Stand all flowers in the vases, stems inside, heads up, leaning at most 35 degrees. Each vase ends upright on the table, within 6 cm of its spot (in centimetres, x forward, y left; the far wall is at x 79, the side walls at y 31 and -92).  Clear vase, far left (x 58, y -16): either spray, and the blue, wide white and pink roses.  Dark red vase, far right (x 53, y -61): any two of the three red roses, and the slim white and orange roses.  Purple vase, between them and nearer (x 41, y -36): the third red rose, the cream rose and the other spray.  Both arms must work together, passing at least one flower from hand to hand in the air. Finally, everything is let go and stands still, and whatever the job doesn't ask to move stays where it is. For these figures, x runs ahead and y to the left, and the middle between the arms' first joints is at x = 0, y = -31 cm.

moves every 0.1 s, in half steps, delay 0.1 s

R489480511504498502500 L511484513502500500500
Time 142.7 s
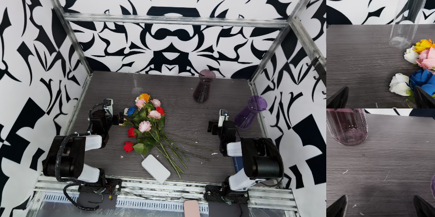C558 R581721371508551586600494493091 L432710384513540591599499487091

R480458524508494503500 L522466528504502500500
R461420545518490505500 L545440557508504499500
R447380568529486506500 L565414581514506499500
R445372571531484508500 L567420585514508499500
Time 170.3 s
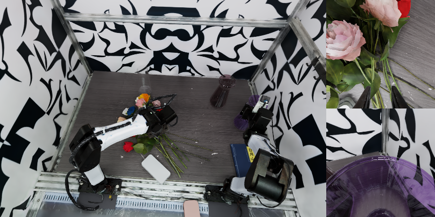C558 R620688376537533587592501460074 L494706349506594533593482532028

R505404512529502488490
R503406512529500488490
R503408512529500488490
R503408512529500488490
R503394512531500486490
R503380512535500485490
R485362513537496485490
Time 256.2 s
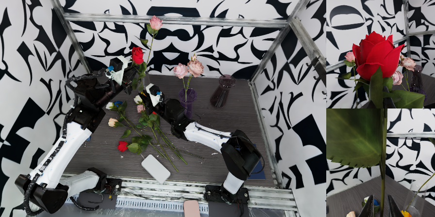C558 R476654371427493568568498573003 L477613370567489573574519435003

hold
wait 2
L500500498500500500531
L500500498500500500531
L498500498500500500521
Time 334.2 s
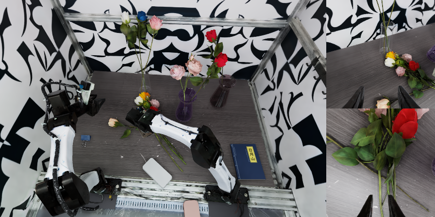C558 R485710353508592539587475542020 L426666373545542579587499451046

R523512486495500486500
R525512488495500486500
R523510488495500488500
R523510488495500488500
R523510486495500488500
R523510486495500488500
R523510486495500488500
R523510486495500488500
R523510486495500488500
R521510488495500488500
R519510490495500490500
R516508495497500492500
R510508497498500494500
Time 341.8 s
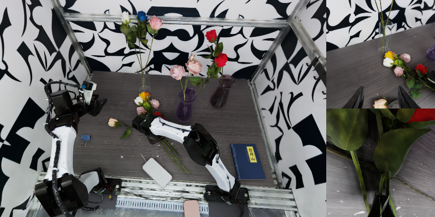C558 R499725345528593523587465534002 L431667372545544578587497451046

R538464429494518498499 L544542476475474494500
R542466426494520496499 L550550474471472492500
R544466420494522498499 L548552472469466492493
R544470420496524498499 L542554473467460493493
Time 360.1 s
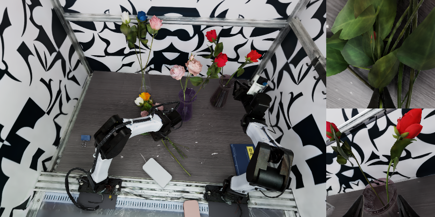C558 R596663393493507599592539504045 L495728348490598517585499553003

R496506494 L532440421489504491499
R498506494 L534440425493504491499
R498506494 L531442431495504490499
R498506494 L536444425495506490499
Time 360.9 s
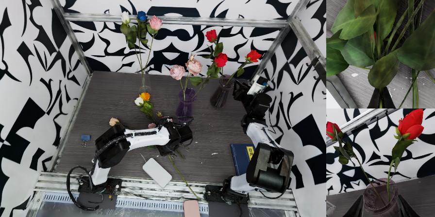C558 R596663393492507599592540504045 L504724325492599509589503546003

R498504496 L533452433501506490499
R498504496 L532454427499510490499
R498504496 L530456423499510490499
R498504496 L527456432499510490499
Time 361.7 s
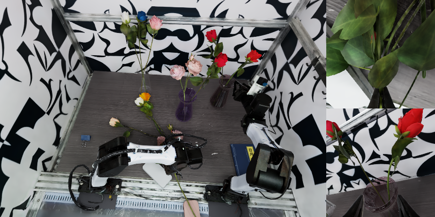C558 R596663393492508599592540504045 L512722301495600507595503531003

L516458421497532492499
L512462427497532492499
L512462419497538492499
L511460417497540492499
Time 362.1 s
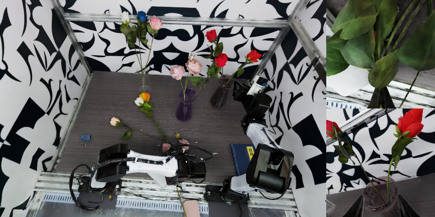C558 R596664393492509599592540504045 L514722291496600506598503519003

L512460427497536492499
L513440431499534492499
L509424437502532494499
L506404455506524494499
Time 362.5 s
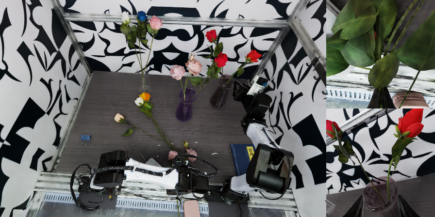C558 R596664393492508599592540504045 L516718280499600506600500503003

L498400472510518495499
L489406493512512499499
L484416503512508501499
L482432503510506499499
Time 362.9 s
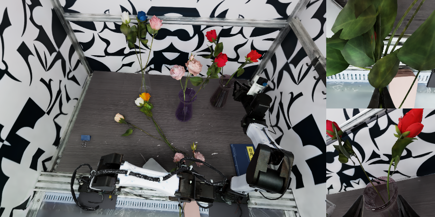C558 R596664393492508599592540504045 L519707276502600508600498497003

L482442501510506499499
L484446501510506499499
L490442501510506497499
L494444502508504495499
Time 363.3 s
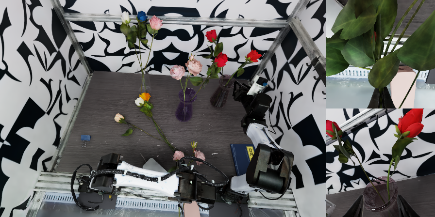C558 R596664393492508599592540504045 L518702276501600510600500496003

L490452503508504497499
L488456503508504497499
L490456501508504497499
L492460501508504497499
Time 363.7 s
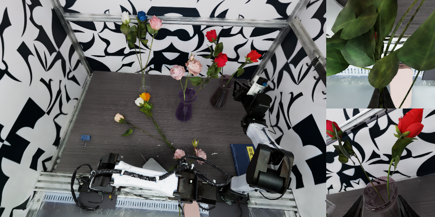C558 R596664393492508599592540504045 L517699276501599511600500496003

L492466501506504498499
L492474501506504498499
L492478501506502498499
L494478500506502498499
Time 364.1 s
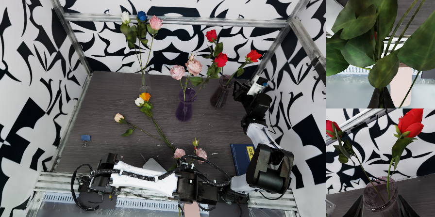C558 R596664393492508599592540504045 L517697276501599512600500495003

L494478500506504498499
L494478500506504498499
L496478500506504496499
L496478500506504496499
L496478498504504496499
L496478498504504496499
L496478498504504496499
L496478498504504496499
L496478498504504496499
L496478500504502496499
L496480500
L498480502
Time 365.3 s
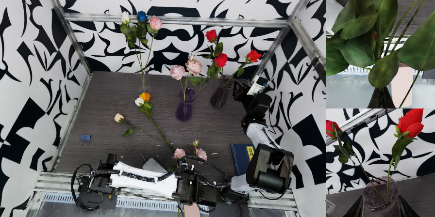C558 R596664393492508599592540504045 L517697276501599513600500494003

L498482502
L498482502
L498484502
L498484502
L500484502
L498484502
L498484502
L498484502
L498484502
R483504485494496496500 L488474521507504493499
R464506473487494493500 L477466540513506493499
R444510456481490489500 L463460561521510490499
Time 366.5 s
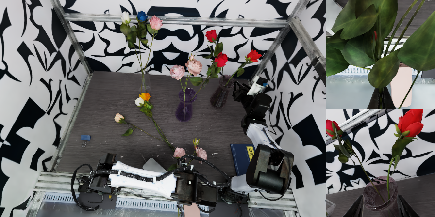C558 R595664391492510599592539504045 L516694277504599516600497494003

R430516451477486486500 L454466576528514494499
R430528451473486484500 L455472584530514494499
R434542451469488484500 L461474587532514493499
R434550451465490483500 L463474587532514493499
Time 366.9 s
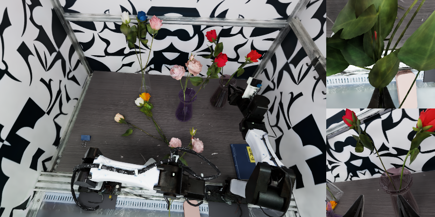C558 R583661383484517597594533510045 L507687287508596527599495488003

R434552447463490483500 L465472587531516491499
R455546461469494486500 L479482568526514494499
R459542461471494486494 L479482568526514494499
R455538459471494484494 L480480572528514494499
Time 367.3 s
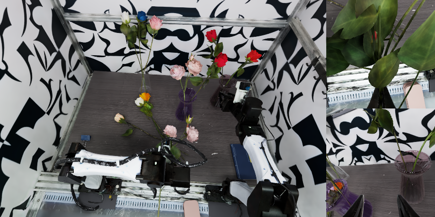C558 R573665376479531593595528512043 L501682297514592538598492481003

R440530451471490482500 L470478583532516493499
R457516461477494486500 L479478566528512494499
R459510463479496486500 L481476566527514492499
R457510463477496484500 L481476570529514492499
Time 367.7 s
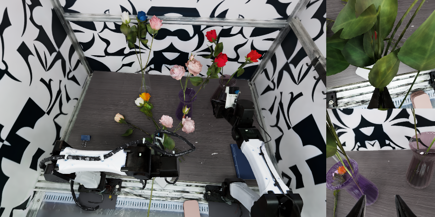C558 R564669369476543587596523515040 L495677307520586547596491475003

R440512455474490482500 L474476582532514493499
R461504465481494485500 L485476567528512494499
R462510473481496483500 L489472567529514492499
R456518479479496484500 L489474569529516492499
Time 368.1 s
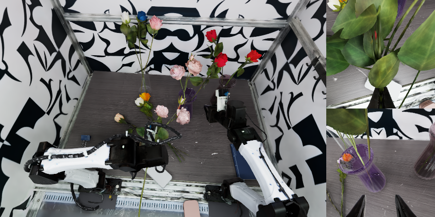C558 R554671362474553580596518519040 L489673316525580555595491469003

R438520479476490482500 L480470582533516491499
R457520489479494486500 L491470565527514492499
R460528499479496486495 L495466565529516492499
R452532506477496484495 L495468569531518491499
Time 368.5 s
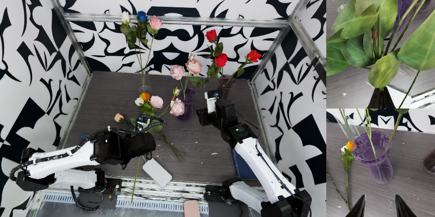C558 R545674359471562573596514526038 L482669326530572562593492464003

R433536509475492484500 L486466581533518489499
R448526508481496487500 L499466560527518488499
R451528510481496487500 L513456559529520486499
R447530512479494486500 L519452565529522488499
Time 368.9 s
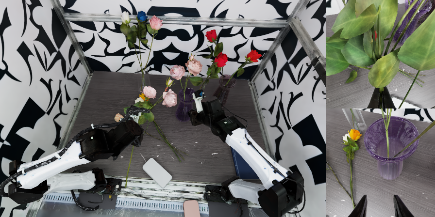C558 R533679360471572563594510532035 L475665337534563570591496460003

R427534518477490484500 L512450579531520486499
R447532512481494485500 L517454561527518486499
R450534508481494485500 L529444558529520484499
R448534506479492484500 L533434564531520484499
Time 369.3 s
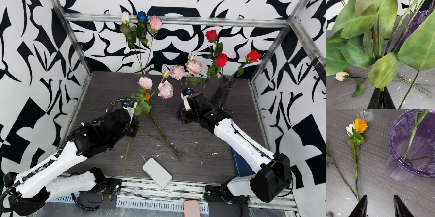C558 R524683361472578555593508537035 L472662345536557574590498457003

R429536512476488482500 L529424582535516483499
R446536508479492486500 L529432568531514484499
R450542502479492484495 L537422565533516483499
R448542502476490482495 L538406569537514481499
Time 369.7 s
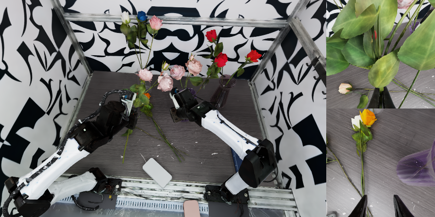C558 R513687364473585546590506543032 L471658354539551577589500455003

R428542506474486482500 L531392586542510479499
R446540502477490484500 L530398572538510479499
R455550494474490482500 L530394570540510479499
R455552492474488480500 L528388572542510479499
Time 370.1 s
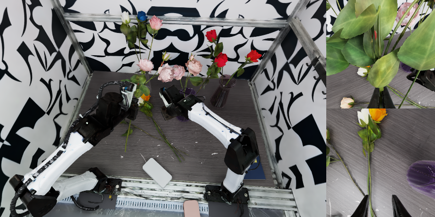C558 R504691366475589538588504547031 L472652362540543581589501455003

R440554497472486480500 L525380584546508478499
R453552490474488482500 L524394570541508481499
R471560484474490482500 L523392568543510481499
R483562483474492480500 L522386571545510480499
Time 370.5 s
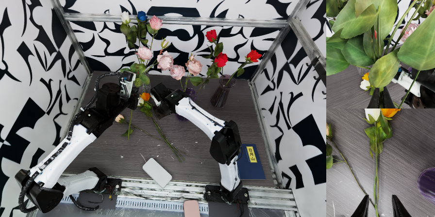C558 R495696368478593530586504551031 L472645372542534584589502455003

R477566490476492480500 L516376581549508480499
R481560487479492484500 L517390565543508483499
R494560480481494483500 L517386563545508482499
R502552480483494485500 L517382565547510482499
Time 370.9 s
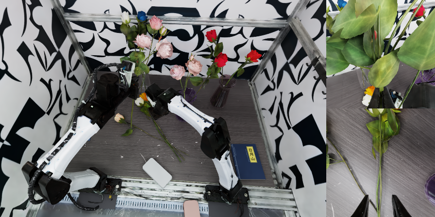C558 R491703369482596523585503553031 L473638382543525587590503456003

R501550486485496487500 L514374577551508482499
R499544488487496489500 L513390561545508484499
R501540486487496489500 L513390557545508486499
R503530486489498491500 L511382559547508486499
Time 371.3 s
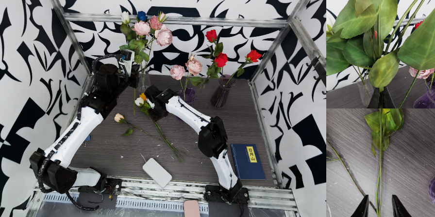C558 R491706369484597520585502553031 L474629393543513589590504456003

R503522486491498491500 L508372572551506484499
R503522486491498491500 L506390556545506486499
R503522486491498491500 L506394552545506486499
R503522486491498491500 L506390554547508488499
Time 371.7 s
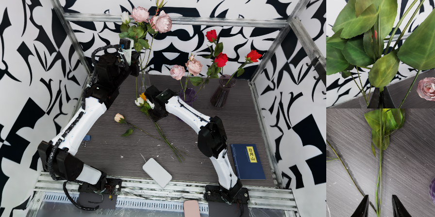C558 R491706369485597520584502553031 L474623402543504590590504457003

R503524488491498491500 L503378566551506486499
R503524488491498491500 L502394550545506488499
R503522488491498493500 L500402550543506491499
R505518490493498493500 L500404552543506491499
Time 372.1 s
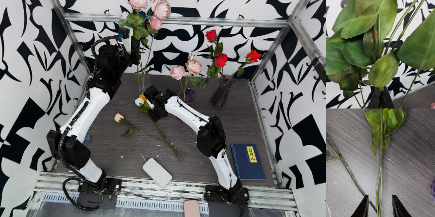C558 R491707368486597519584502554031 L474613413543491590590506457003

R503516492494498494500 L497400560545506490499
R503516492494498494500 L497420540539506491499
R503516492494498494500 L495438535534506493499
R503516492494498494500 L494446529530506494499
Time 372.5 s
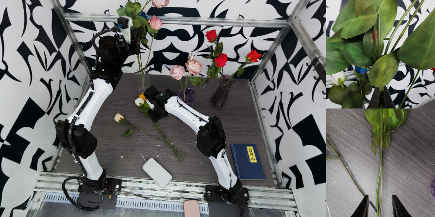C558 R491707368486597519584502554031 L473609421543484589591507458003

R503516492494498494500 L492444531530506494499
R503516492494498494500 L492452529528506494499
R503516492494498494500 L494458523526506496499
R501512492 L495462516526506496499
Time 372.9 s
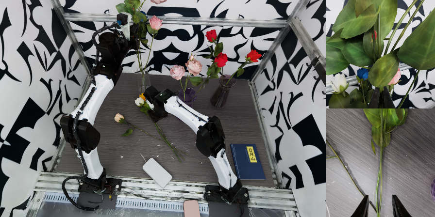C558 R491709368487598517584502554031 L472607427542481589591508458003

R500504496 L495464512524506496499
L495464510524506494499
L495464510524506494499
L495466510524506494499
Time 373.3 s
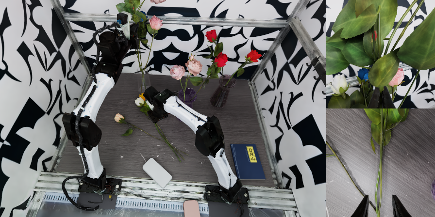C558 R492709367488598516584501554031 L471609429542481588591508458003

R500502496 L494464506524506496499
L496460502524506496499
L498456498524506496499
L498454494524506496499
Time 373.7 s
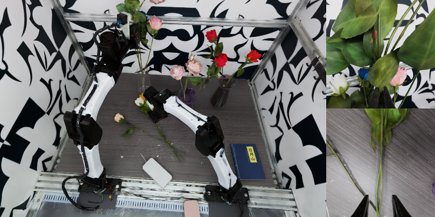C558 R491709367488598516584501554031 L471609431543481588590508458003

L498458494524504496499
L498460496522504496499
L498460496522504496499
L498460496522504496499
L498460496522504496499
L498460496522504496499
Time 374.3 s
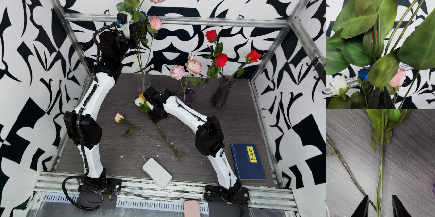C558 R491709367488598516584501554031 L471609430543479588590508458003

L498464496522504496499
L498468496518504497499
L500474494514502497499
L500476494512502497499
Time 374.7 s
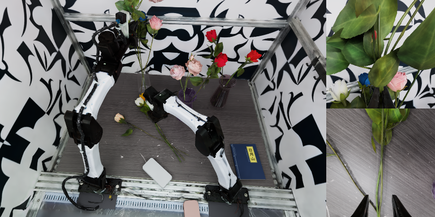C558 R491709367488598516584501554031 L471607431544475586590510457003

L500478494512502497499
L500480494510502497499
L500480494510502497499
L500482496510500497499
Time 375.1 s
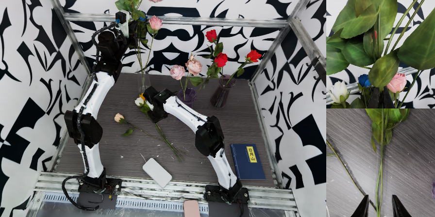C558 R491709367488598516584501554031 L471606430544475586590510457003

L498482496510500497499
L498482496510500497499
L500484496508500497499
L500484496508500497499
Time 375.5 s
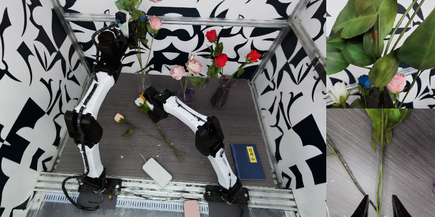C558 R491709367488598516584501554031 L471606430544474586590510457003

L498484496508500497499
L500484496508500497499
L500484496508500497499
L500486496508500497499
R500518500 L502496498508502497499
R498532502496500496500 L502508502508502497499
R494554506494500494500 L504536504506502498499
R491568513491500493500 L505564510
R489566515494500494500 L505588510
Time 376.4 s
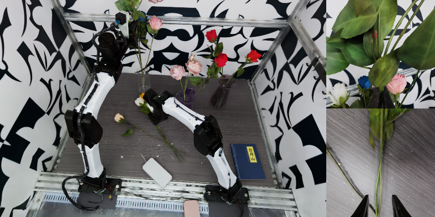C558 R492719366494599510584500554031 L472614432545475586589510456003

R487552517496500496500 L502580500506500498499
R487528517 L499550492512500497499
R485510519502500502500 L497540486516500495499
R487502515 L497536484518500495499
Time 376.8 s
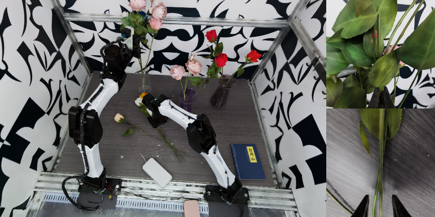C558 R492727366497600506584499554031 L472627434545478587589509456003

R489502515 L497546484516500495499
R493500509 L497556490512500495499
R493500509 L496560494509502493499
R493498509 L494562500507502493499
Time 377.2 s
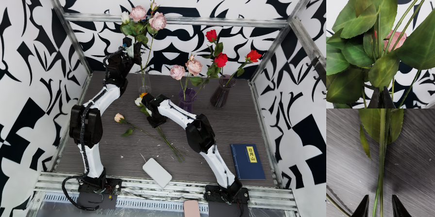C558 R491727367496600507584499554031 L472636433545475586589508456003

R493498509 L489574511499502492499
R493500509 L485574517493504489499
R495498508 L483566517491504489499
R493498509 L487544509493504491499
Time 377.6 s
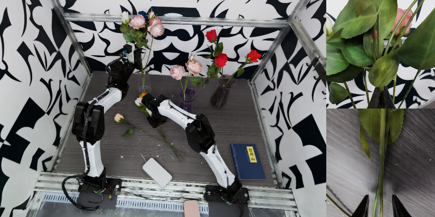C558 R491727367496600507584499554031 L470648436544478587589503455003

R493498509 L491538507495504490499
R493498509 L494534504495504492499
R493498509 L494540506495504492499
R493498509 L494540506493504493499
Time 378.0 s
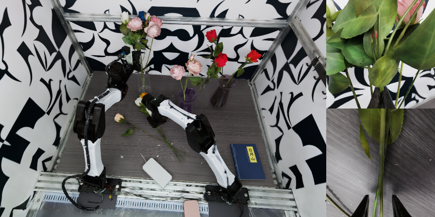C558 R491727367496600507584499554031 L469653438544480587589498454003

R493498509 L494532502496504494499
R495496508 L496524500498504494499
R495496508 L498520498
R496494506 L500526498
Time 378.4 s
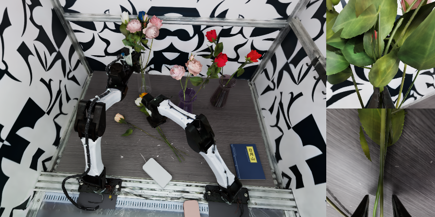C558 R491727368496600507584500554031 L468656439545482588588495454003

R496494504 L500528498
R498496504 L498524496
R498496504 L498522496
R498496504 L498520494
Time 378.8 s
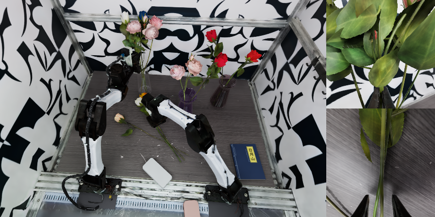C558 R491727368496600507584500554031 L468658440545482587588494453003

R498496504 L500516494
R498496504 L500514494
R498496504 L500514494
R498496502 L500514494
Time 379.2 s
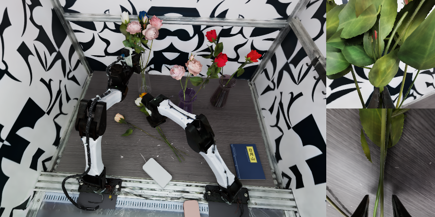C558 R490727368496600508584500554031 L468658440545482587588494453003

R500498502 L498514494
L498514494
L500512494
L500508496
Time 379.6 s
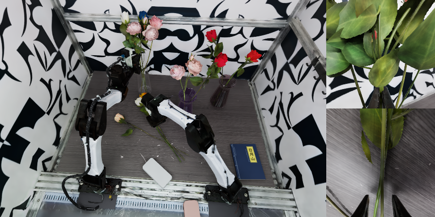C558 R490727368495600508584500554031 L468659440545481587588494453003

L500508496
L498508496
L498508496
L500508496
L498508496
L500508496
L500508496
L498508496
L498508496
L500508496
L500510496
L498508496
L498508496
L500508496
L500508496
R502498500500500500469 L498508496500500500540
R500498500500500500469 L500508496500500500540
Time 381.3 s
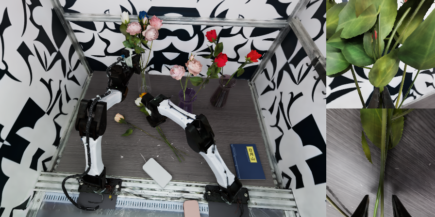C558 R490727368495600508584500555012 L468659440545481587588494453014

R500498500500500500488 L500508496500500500532
L498510496500500500506
L498508496
L500510496
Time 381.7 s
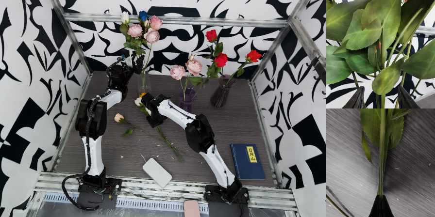C558 R490727368495600508584500555000 L468659440545481587588494453046

L498510496
L498508496
R502482500502500502500 L488506475
R502466498504500504500 L478502456
R502442498509500507500 L464494431
R504420496513500509500 L457456413506500500500
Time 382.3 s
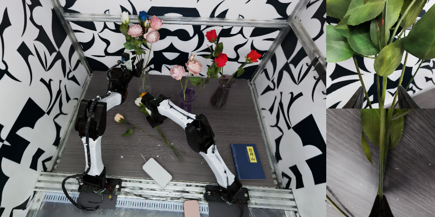C558 R490727368495600508584500555000 L466668436545489588588492454046

R504402496515500513500 L457424407514500497500
R502388500519500515500 L458420405514502501500
R502386498519500515500 L458442407508504503500
R504392496517500513500 L457468407498504506500
